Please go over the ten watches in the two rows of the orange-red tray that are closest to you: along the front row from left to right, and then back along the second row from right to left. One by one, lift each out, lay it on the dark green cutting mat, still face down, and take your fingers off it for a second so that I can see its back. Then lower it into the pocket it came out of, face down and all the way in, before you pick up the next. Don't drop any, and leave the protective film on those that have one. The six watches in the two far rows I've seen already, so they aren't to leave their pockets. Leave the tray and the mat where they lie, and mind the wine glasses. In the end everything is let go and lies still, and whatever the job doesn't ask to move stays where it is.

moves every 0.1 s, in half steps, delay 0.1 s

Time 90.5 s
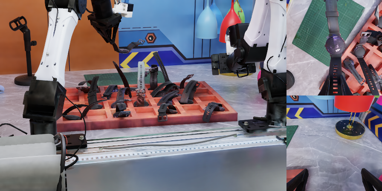C517 R573591635501543590600495502096 L477574629517593532569512428019

L485562550505508495500
L485566548505508495500
L490564545507506495500
L495556540509506494500
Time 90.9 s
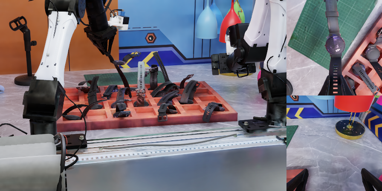C517 R573591635501543590600495502096 L472586634518594530567511426019

L502542535509506494500
L507530530509506494500
L508524526507504493500
L507522517505502495500
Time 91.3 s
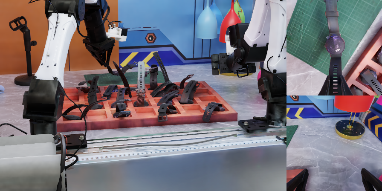C517 R573591635501543590600495502096 L471595637518594529566511425019

L507518516503502494500
L506516513
L506512511501502494500
L506512511
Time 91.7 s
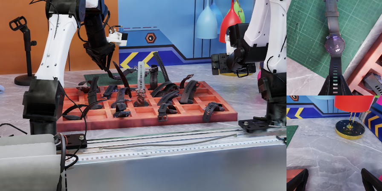C517 R573591635501543590600495502096 L471598637518594529566510425019

L506514511
L506512511501502496500
L506506511
L506500511
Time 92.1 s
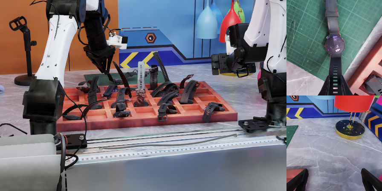C517 R573591635501543590600495502096 L471601637518595527566509425019

L506492511505502495500
L506492511505502495500
L506492511505502495500
L506492511505502495500
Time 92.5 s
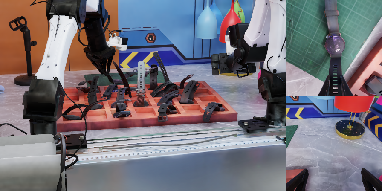C517 R573591635501543590600495502096 L471602637518595527565509425019

L506492511505502495500
L503492509
L501492508
L499492506
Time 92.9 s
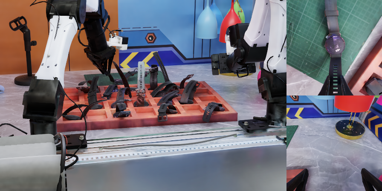C517 R573591635501543590600495502096 L472602638520594527565508424019

L499494504
hold
hold
hold
L500498498500498502527
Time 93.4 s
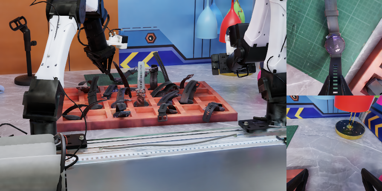C517 R573591635501543590600495502096 L472601638521594528565508424019

L500500498500498502527
L500500498500500502516
hold
hold
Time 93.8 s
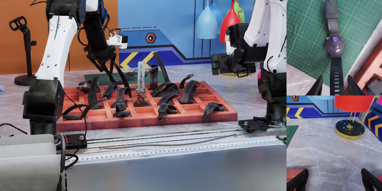C517 R573591635501543590600495502096 L472601638521594529565509424046

hold
L501466504506498499515
L500434510513498498515
L500402500514500498522
L498378486513500498515
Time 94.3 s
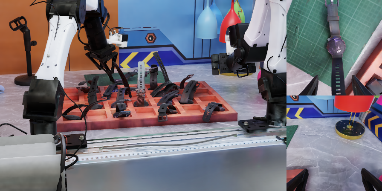C517 R573591635501543590600495502096 L472599640521593530565510425064

L495376473508500499508
L495382469506500499500
L496440475
L496496479496498501500
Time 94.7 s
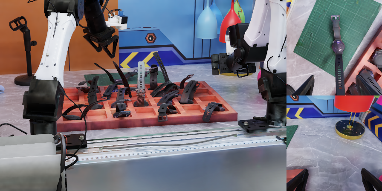C517 R573591635501543590600495502096 L472583639522591536565514425075

L497544485489498502500
L498566489487500502500
L498554498491500503500
L500562500491500503486
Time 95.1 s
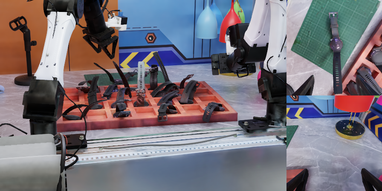C517 R573591635501543590600495502096 L472586637522592534565512425075

L498568500489500502486
L499568496489498502492
L499558496491498503500
L499552496491500503485
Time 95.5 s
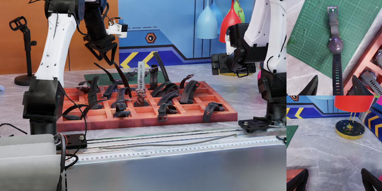C517 R573591635501543590600495502096 L472592638521593531565510425061

L498544498496500501485
L500544498496500501492
L499544496
L498534498
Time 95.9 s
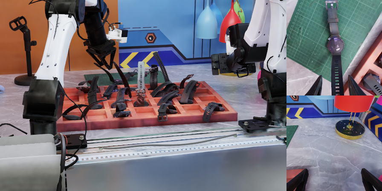C517 R573591635501543590600495502096 L472596638521593531565510425047

L500536498494498501500
L499540496494498501500
L499540496494500501500
L499532496
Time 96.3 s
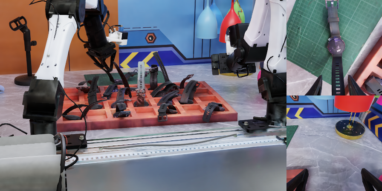C517 R573591635501543590600495502096 L472598639521593531565510425047

L499528494494500501500
L499526492494498501500
L499526492494498501500
L499524492494500501500
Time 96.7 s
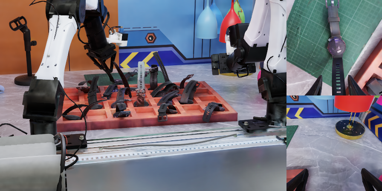C517 R573591635501543590600495502096 L472599639521593531565510425047

L499522492494500501500
L499520492
L499510494
L499502496
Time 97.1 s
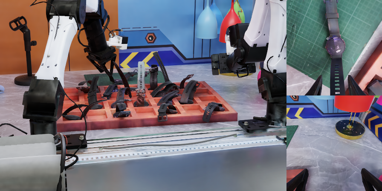C517 R573591635501543590600495502096 L472602638521594528565508424047

hold
hold
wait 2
L500496500500500500468
L500496500500500500468
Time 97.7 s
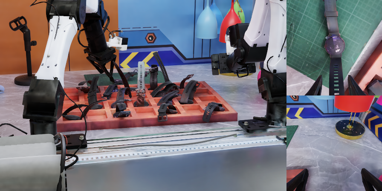C517 R573591635501543590600495502096 L472602638521594528565508424039

L500496500500500500484
hold
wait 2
L505454507508500499506
L510410512516502499500
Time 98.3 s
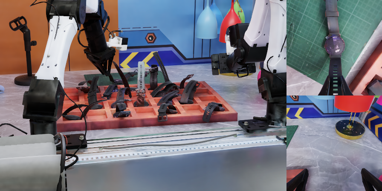C517 R573591635501543590600495502096 L472602638521594528565508424019

L523372498519502497500
L531340485519500497500
L527360482517500497500
L537360464515498497500
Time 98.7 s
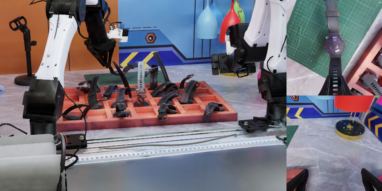C517 R573591635501543590600495502096 L473592637521593530565510424019

L540370444509496497500
L541384428502494498500
L544390424502492498500
L542406422502490498500
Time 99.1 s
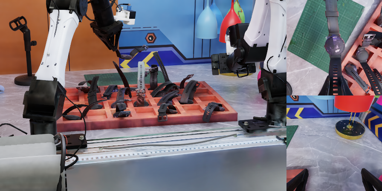C517 R573591635501543590600495502096 L480578629521593531565511424019

L538422421500488498500
L538440421500486498500
L538450421500484498500
L542460424502482498500
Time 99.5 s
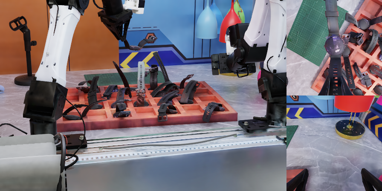C517 R573591635501543590600495502096 L488568618520593530567509426019

L545460427504482499500
L545462429507480497500
L544462433509480495500
L542464434509478495500
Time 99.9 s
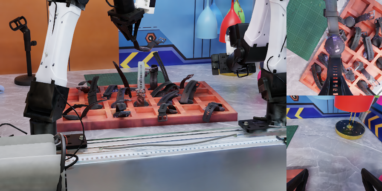C517 R573591635501543590600495502096 L496566604517595528570508429019

L545462439511478496500
L547464439511476494500
L546466437511476494500
L542468436509476495500
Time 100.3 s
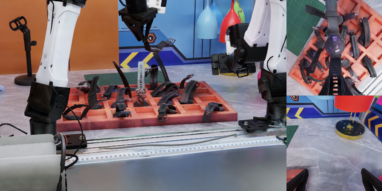C517 R573591635501543590600495502096 L505564593515595529574509434019

L541468438509476495500
L539478438509476495500
L538488436509476495500
L537500439509478494500
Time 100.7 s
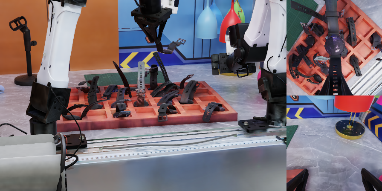C517 R573591635501543590600495502096 L514564581513594530578509439019

L540506446512478492500
L541514454512480492500
L544518459512482490500
L540526466512484492500
